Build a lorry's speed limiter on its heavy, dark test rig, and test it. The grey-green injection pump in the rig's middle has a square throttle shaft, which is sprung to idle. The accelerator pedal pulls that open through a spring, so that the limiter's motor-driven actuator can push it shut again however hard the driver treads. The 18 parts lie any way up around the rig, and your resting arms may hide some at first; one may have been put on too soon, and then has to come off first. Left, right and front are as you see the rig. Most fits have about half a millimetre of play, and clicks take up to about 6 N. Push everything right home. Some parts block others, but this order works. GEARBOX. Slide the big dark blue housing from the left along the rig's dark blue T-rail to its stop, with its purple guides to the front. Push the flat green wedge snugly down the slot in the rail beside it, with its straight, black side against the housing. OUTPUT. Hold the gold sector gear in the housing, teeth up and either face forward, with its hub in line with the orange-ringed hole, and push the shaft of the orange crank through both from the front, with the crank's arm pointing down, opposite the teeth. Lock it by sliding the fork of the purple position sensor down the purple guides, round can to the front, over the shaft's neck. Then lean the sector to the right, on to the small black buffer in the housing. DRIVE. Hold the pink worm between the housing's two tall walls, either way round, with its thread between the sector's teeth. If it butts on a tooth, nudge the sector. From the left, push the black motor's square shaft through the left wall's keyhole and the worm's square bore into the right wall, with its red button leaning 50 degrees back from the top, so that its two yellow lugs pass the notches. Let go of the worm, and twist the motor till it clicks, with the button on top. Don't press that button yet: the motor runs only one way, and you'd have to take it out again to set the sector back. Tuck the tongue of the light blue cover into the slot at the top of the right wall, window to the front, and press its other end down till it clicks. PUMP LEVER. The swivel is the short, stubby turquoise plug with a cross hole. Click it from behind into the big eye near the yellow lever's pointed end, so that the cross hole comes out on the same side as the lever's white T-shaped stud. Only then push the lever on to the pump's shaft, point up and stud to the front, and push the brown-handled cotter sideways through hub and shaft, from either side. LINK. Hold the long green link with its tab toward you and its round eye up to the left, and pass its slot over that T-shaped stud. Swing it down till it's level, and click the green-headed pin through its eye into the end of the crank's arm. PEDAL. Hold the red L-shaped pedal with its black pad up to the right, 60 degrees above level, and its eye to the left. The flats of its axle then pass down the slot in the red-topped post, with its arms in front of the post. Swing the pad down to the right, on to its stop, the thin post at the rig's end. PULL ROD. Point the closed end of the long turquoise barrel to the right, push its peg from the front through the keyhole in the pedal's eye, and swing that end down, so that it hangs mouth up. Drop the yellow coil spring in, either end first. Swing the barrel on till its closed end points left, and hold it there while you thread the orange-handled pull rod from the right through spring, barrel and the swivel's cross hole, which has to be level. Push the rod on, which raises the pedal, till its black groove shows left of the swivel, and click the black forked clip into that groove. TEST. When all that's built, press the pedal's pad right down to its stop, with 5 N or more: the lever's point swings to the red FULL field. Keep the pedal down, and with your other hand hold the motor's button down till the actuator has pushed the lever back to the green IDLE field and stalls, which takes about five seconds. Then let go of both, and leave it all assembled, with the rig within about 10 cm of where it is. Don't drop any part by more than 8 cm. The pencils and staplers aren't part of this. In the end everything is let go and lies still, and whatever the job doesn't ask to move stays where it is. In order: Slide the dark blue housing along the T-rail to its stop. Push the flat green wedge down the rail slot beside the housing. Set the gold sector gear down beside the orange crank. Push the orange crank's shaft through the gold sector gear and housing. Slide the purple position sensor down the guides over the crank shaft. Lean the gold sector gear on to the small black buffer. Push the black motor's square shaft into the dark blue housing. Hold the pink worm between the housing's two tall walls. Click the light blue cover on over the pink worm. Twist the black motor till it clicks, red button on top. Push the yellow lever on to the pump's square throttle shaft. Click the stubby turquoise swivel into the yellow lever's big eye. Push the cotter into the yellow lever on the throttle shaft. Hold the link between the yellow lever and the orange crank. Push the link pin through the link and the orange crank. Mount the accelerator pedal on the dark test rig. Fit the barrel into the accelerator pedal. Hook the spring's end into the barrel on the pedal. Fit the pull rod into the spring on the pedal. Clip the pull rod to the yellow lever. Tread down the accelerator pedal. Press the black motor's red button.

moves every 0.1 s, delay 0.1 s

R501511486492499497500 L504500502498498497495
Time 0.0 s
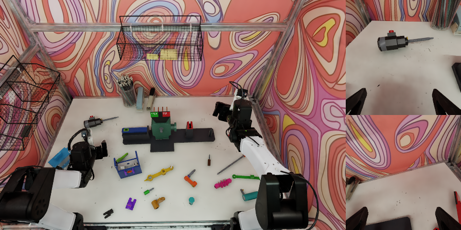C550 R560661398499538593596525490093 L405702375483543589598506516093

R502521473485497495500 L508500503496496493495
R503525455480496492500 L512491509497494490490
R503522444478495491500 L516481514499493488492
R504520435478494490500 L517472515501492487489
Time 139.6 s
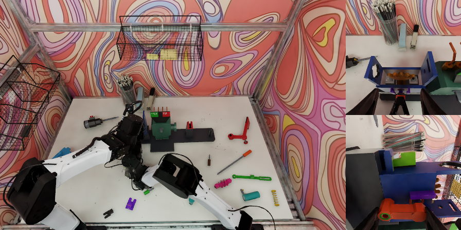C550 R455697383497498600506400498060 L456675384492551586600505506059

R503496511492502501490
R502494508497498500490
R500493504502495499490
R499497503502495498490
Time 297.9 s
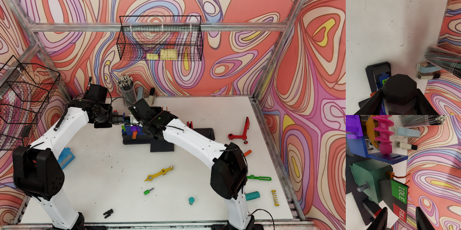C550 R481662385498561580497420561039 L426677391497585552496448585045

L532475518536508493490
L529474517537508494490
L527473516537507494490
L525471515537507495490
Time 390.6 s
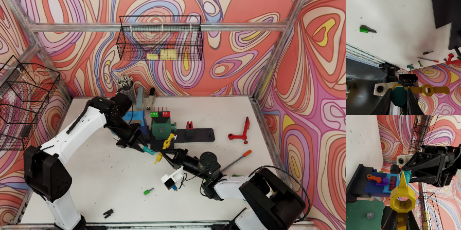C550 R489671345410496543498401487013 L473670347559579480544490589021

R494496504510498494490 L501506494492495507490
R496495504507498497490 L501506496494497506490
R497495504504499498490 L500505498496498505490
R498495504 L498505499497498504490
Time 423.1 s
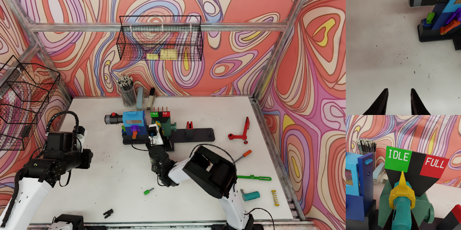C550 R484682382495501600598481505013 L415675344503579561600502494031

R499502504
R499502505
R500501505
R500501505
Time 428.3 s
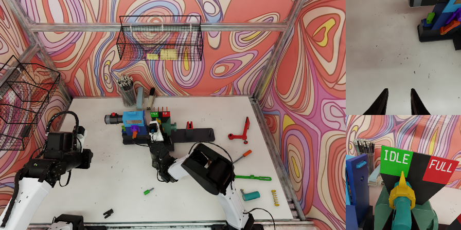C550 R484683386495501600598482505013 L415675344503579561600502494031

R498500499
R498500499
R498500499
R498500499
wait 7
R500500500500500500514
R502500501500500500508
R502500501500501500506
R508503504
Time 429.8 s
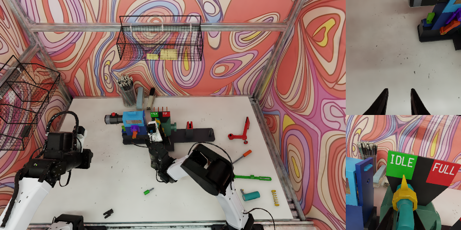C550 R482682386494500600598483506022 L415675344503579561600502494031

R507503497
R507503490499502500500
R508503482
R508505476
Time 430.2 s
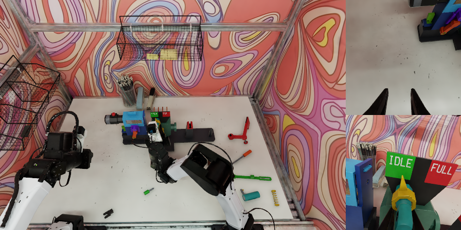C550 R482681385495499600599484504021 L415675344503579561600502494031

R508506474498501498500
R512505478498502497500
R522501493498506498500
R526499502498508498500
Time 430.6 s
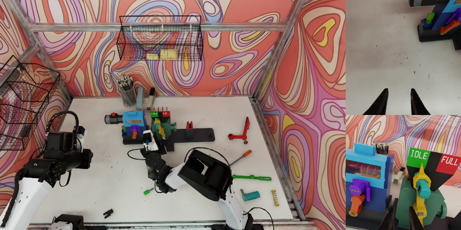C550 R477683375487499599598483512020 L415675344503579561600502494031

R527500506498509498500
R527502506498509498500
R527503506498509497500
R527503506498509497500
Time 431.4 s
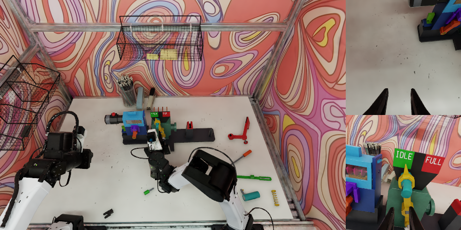C550 R482682376493499600598483506020 L415675344503579561600502494031

R501504500
R499503500
R499502500
R499502500
R499501500
R499502500
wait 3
R517523493487503498500
R534544486474506497500
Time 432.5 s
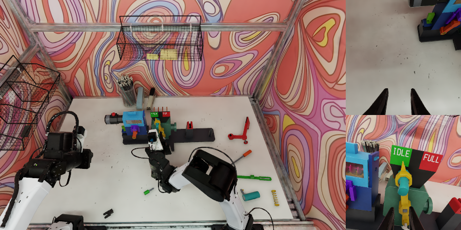C550 R483682376494500600598482506020 L415675344503579561600502494031

R556550473463508499505
R569543465459511504505
R574539458457512507508
R574541454455512508505
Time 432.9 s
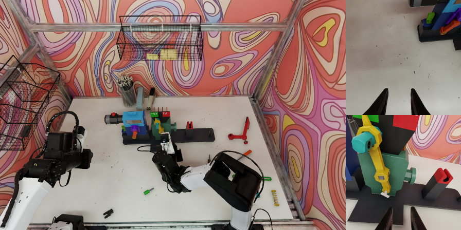C550 R497692370499527596598482506025 L415675344503579561600502494031

R572545451453511507513
R570544449453510508510
R567539450455509508505
R564534452458508508500
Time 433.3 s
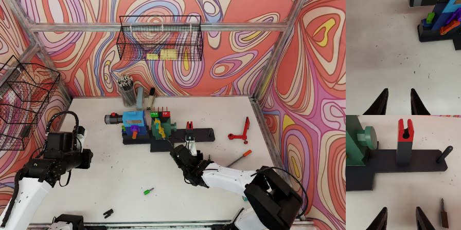C550 R522699360506565576600495497039 L415675344503579561600502494031

R554524464469508506500
R545515475478508505500
R525510483486503502500
R510506487491500501500
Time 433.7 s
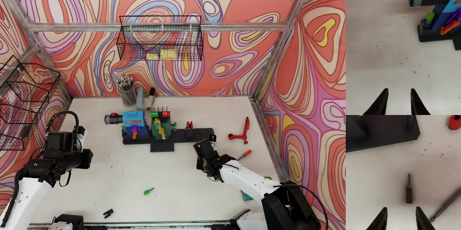C550 R541705353508584554599501483039 L415675344503579561600502494031

R501503490495498500500
R499501492497498499500
R500500493498498499500
R500500494
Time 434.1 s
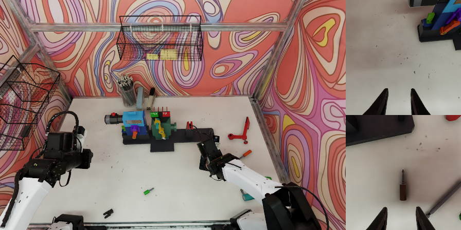C550 R542706352508586551598501483039 L415675344503579561600502494031

R500500495
R500501496
R499501497
hold
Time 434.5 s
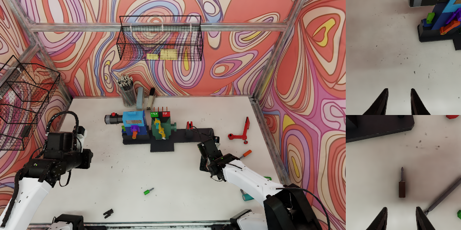C550 R543706351508586550599501484039 L415675344503579561600502494031

hold
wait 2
R499502507502501501500
R498504512503501501500
R498509515503501501500
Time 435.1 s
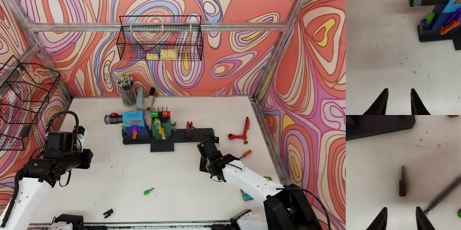C550 R542706350507587550599501484039 L415675344503579561600502494031

R500515516
R501516513
R502514512
R501510511502501500500
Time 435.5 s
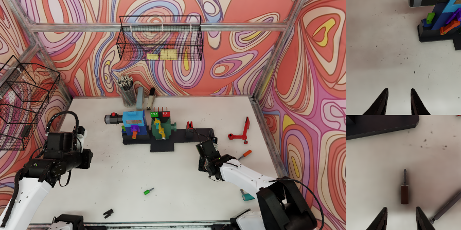C550 R542710352507586550599500485039 L415675344503579561600502494031

R501509511
R502509510
R503509509
R503509509
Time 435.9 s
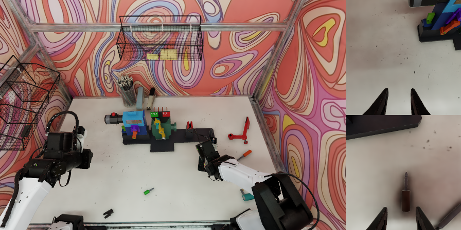C550 R542713354507586550599500485039 L415675344503579561600502494031

R503509509
R503509507500501500488
R503508506499501500488
R503506505499501500494
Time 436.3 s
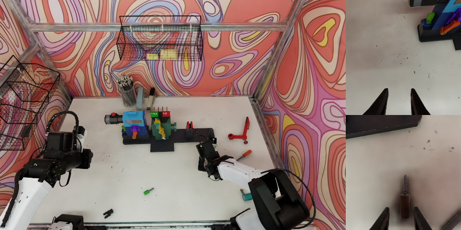C550 R542715355508586550599500485031 L415675344503579561600502494031

R502505504
R502503505
R502503505
R502503505
R502503504
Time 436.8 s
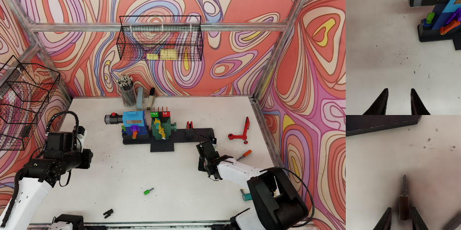C550 R542716355508586550599500485028 L415675344503579561600502494031

R501502504
R500500503
R500499502
R499498502
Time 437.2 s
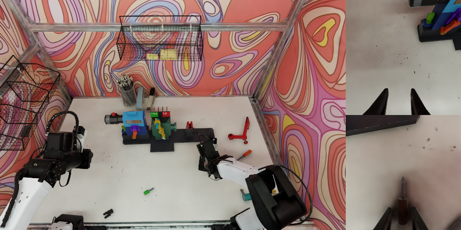C550 R543716356508587549599500484028 L415675344503579561600502494031

hold
hold
hold
hold
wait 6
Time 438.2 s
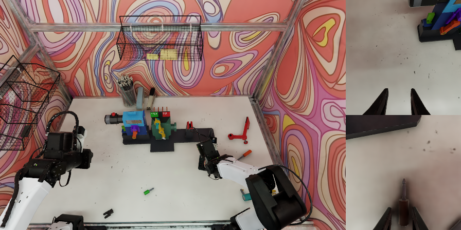C550 R543716356508586550599500484028 L415675344503579561600502494031

hold
R500501499500500500472
R501501499500500500472
R501501499500500500489
R501501499500500500489
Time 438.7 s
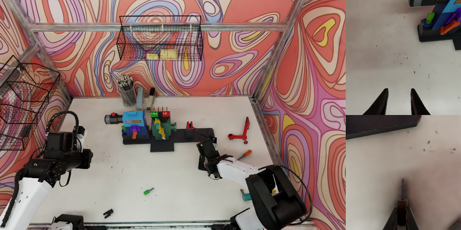C550 R543716356508586550599500484012 L415675344503579561600502494031

R501501499500500500489
R502502497498500499490
R503503494497500499490
R504494493497500497490
R505484492497499496490
R501469501503495491490
R498455513511491487490
R487451524520482480490
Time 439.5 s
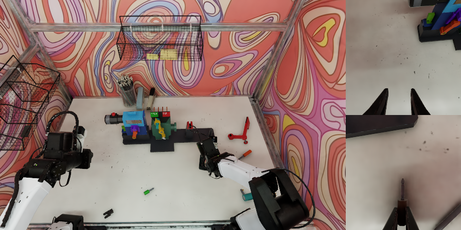C550 R543712356510586549599496486012 L415675344503579561600502494031

R480453530526476473490
R473459531529471468490
R469460533533469466490
R469465530533468465490
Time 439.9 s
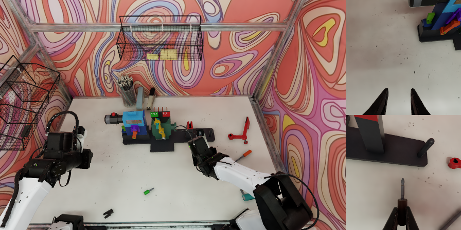C550 R535700363511570570596475510012 L415675344503579561600502494031

R468468527533468463490
R466466525534467463490
R463462523535466464490
R463463521535465464490
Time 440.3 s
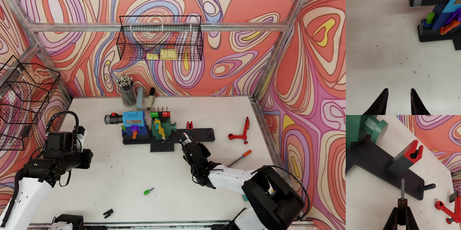C550 R526696369504549587577443529012 L415675344503579561600502494031

R462463518535464464490
R463469515533463465490
R464473513532464465490
R469478511529467468490
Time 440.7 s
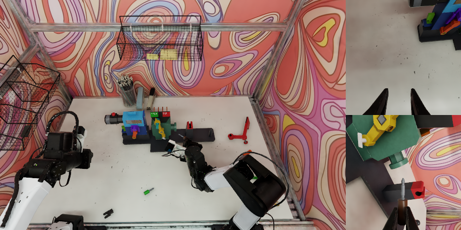C550 R515693375481526595532411531012 L415675344503579561600502494031

R471482508526469471490
R473482507523472475490
R474481509521474478490
R476480511519478482490
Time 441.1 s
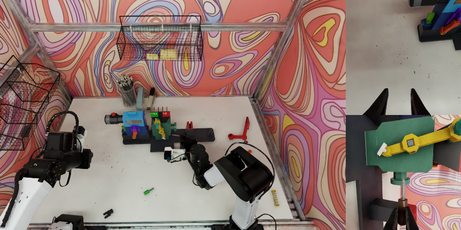C550 R510694379463519591500402521012 L415675344503579561600502494031

R478483511517481484490
R482488511513487489490
R485491511509491493490
R488493510506495497490
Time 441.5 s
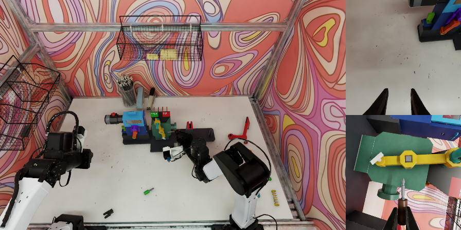C550 R504690383450514586481402505012 L415675344503579561600502494031

R490493508505497499490
R493496505503498500490
R495497502
R497496501
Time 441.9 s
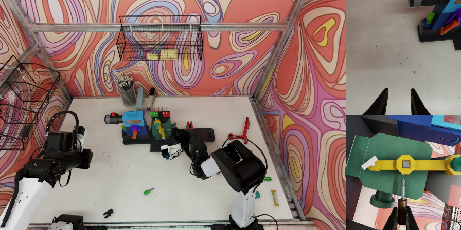C550 R501690386448513584478403501012 L415675344503579561600502494031

R497496501
R497496500
R497496500
R498496500
R498496500
R498496500
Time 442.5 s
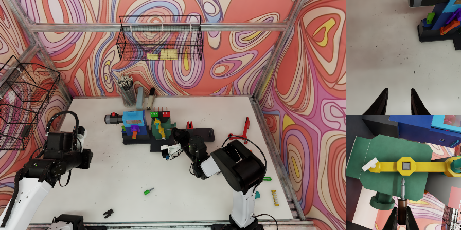C550 R501690386447513584478403500012 L415675344503579561600502494031

R499496500
R500497501
hold
hold
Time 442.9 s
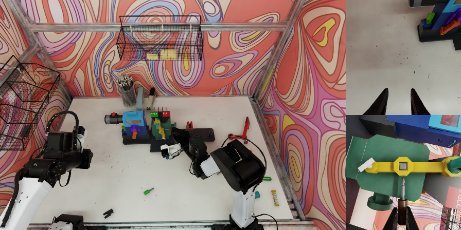C550 R500689386447511584478402499012 L415675344503579561600502494031

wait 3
R499502499
R499503499499498499490
R497503499
R496503499
R496503499
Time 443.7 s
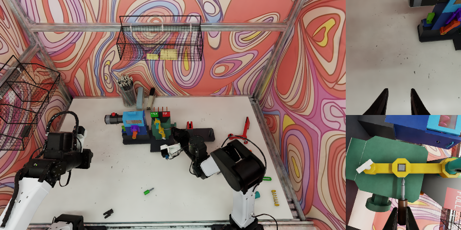C550 R500688386446511583478402498012 L415675344503579561600502494031

R497504500
R497505500
R495506500
R495507499
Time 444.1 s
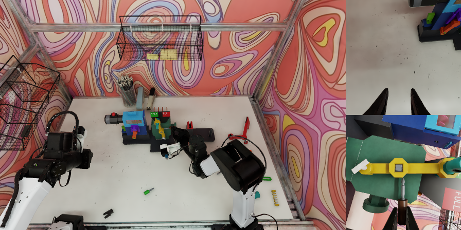C550 R499687387446510583479402498012 L415675344503579561600502494031

R494507498
R496507498
R496507498
R497508498498500498490
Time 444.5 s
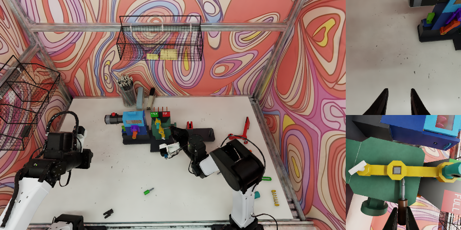C550 R499687387445509583479402497012 L415675344503579561600502494031

R497508498498500498490
R498508498498500498490
R498508498498499498490
R498508498498499498490
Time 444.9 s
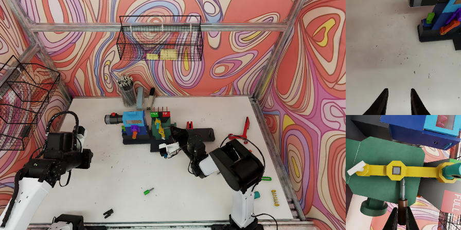C550 R498687387446509584479402497012 L415675344503579561600502494031

R498508498497499498490
R499508498497499498490
R499508498497499498490
R499508498497499498490
R499508498497499498490
R499508498497499499490
R499508497497499499490
R499508497497499499490
R502505499498499499490
R506502501499500499490
R508500501
R511500501
R512501500
R514502499498500499490
R513503498
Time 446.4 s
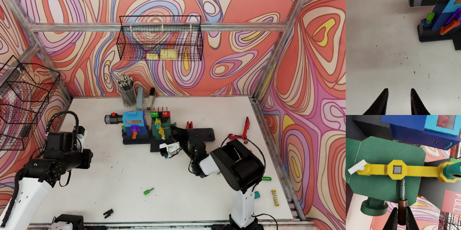C550 R499687387445510583479402497012 L415675344503579561600502494031

R513504497
R510502497
R509492500
R507480504507502504490
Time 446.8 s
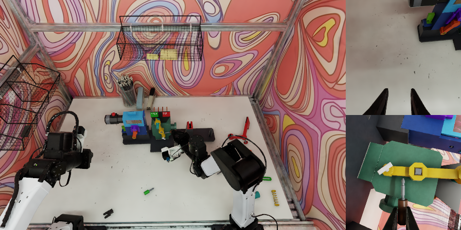C550 R500694385444519581474404505012 L415675344503579561600502494031

R507476506508503505490
R505475506509503505490
R504475506509503505490
R503474506509503505490
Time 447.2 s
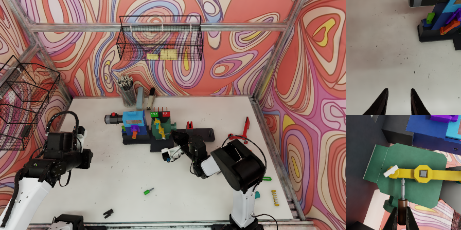C550 R500695385444521580472404506012 L415675344503579561600502494031

R502474506509503506490
R503474507509504506490
R504473508510504506490
R506472509510504506490
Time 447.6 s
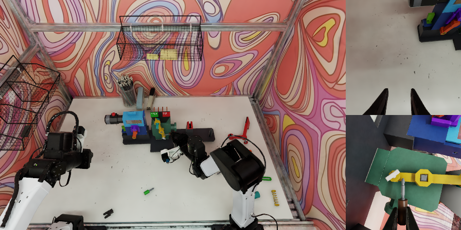C550 R499696384443522579472404506012 L415675344503579561600502494031

R506471509510504506490
R507470510510504506490
R507470510510505506490
R506470509510504506490
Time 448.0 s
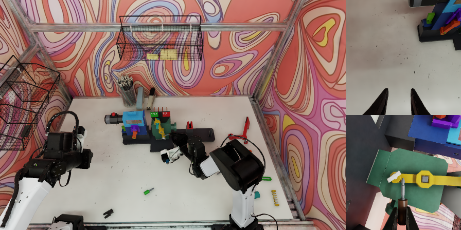C550 R499696384443522579472404507012 L415675344503579561600502494031

R504471508510503506490
R503474506509502506490
R502478505507502505490
R502483504505501504490
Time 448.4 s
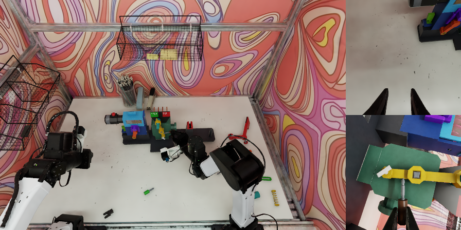C550 R499693385444517581474403502012 L415675344503579561600502494031

R501487503503501503490
R501492501
R499495500
R498497499
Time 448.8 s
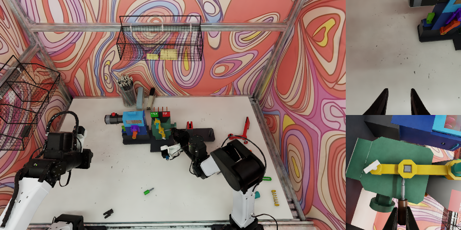C550 R500689386446512583476403499012 L415675344503579561600502494031

R498501499
R499504498
R499505498
R499505499
R500505499
R500505499
R500505499
R500504499
